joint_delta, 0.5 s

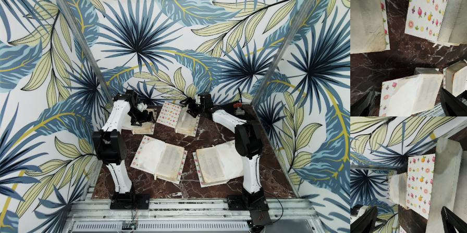R joints 23 122 97 -2 -26 61, 529 4 181, 55 72 -43, -4 -49 -87, 92. L joints -1 109 106 -77 22 -1, 394 239 183, 13 -38 -91, -6 -92 38, 92. Camera -140 45 879, 64 3 -77, 1 -100 -3

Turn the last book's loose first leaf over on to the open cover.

R568576615487594577501 L500500500500500500501
